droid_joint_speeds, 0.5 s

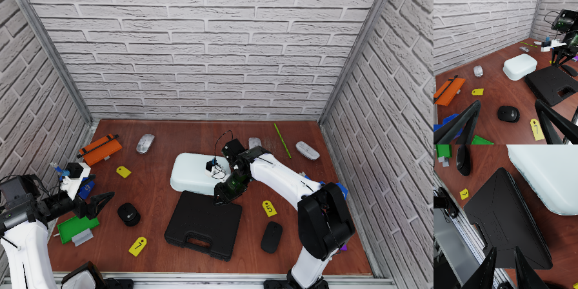R joints 31 98 76 -59 -28 -9, 253 -62 123, -14 47 -87, 62 -64 -45, 29. L joints 36 51 48 -55 62 55, 238 291 244, 71 -57 -41, -63 -78 -1, 91. Camera -119 -43 881, 63 -1 -77, 0 -100 2

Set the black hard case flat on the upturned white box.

[0.41, -0.10, -0.13, 0.07, 0.29, 0.02, 0.69, 0.00, 0.00, 0.00, 0.00, 0.00, 0.00, 0.00]
